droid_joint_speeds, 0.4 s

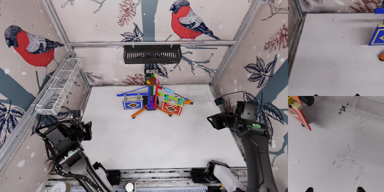R joints -17 52 61 -61 -21 -27, 241 -316 248, 65 18 -74, 28 -96 2, 43. L joints 46 34 54 -59 40 28, 197 353 287, 87 -1 -49, -1 -100 0, 32. Camera -126 65 876, 65 -1 -76, -2 -100 -1

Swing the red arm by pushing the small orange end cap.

[-0.01, -0.01, 0.00, 0.01, -0.01, 0.00, 0.53, 0.00, 0.00, 0.00, 0.00, 0.00, 0.00, 0.65]
